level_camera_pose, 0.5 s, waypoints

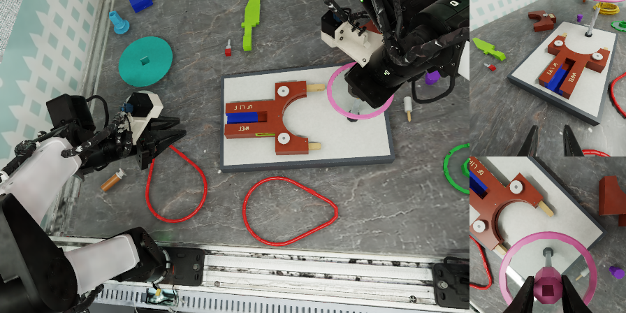R 104 551 302, -25 93 26, 72 0 69, 28. L -238 603 274, 78 47 42, 47 1 -88, 22. Camera 712, -19 93 32, 98 20 0
R526638325475593526572500569028 L440651318578547542547501412022

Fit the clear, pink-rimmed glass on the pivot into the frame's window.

R526643326477594524572500569000
